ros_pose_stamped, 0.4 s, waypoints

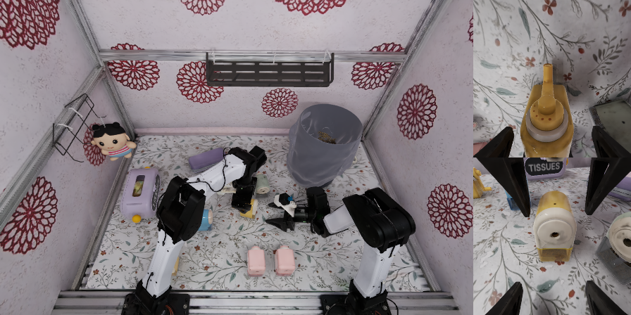R 303 -68 38, 23 91 -36, 97 -25 -1, 65. L 334 27 75, -1 -9 -100, 97 -23 1, 78. Camera -131 59 879, 65 0 -76, 0 -100 0
right_pose: {position: {x: 0.3034, y: -0.0678, z: 0.0383}, orientation: {x: -0.651, y: -0.504, z: -0.446, w: 0.351}}
right_gripper: {position: 0.0650}
left_pose: {position: {x: 0.3342, y: 0.0268, z: 0.0746}, orientation: {x: 0.785, y: 0.618, z: -0.033, w: 0.032}}
left_gripper: {position: 0.0779}

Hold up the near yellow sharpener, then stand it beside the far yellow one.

right_pose: {position: {x: 0.3146, y: -0.0395, z: 0.0243}, orientation: {x: -0.650, y: -0.502, z: -0.450, w: 0.351}}
right_gripper: {position: 0.0660}
left_pose: {position: {x: 0.3294, y: 0.0243, z: 0.0527}, orientation: {x: 0.788, y: 0.615, z: -0.040, w: 0.020}}
left_gripper: {position: 0.0781}
